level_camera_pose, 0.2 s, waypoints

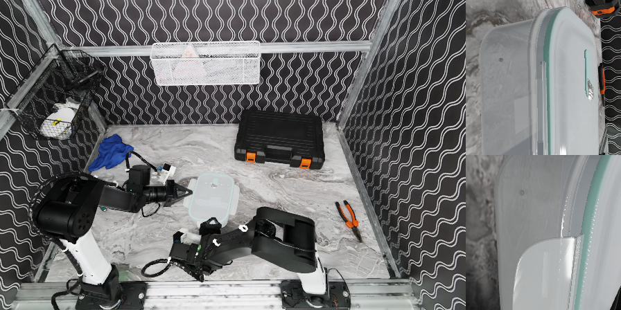R -81 817 357, 4 55 84, 5 -84 54, 49. L -176 801 482, 88 38 27, 42 -90 -9, 2. Camera 869, -1 77 64, 100 2 0
R480704339504555584505416554049 L456700371588538527542410491002

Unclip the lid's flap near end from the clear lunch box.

R477701339502543590508410543039 L456700370588539527543410490037
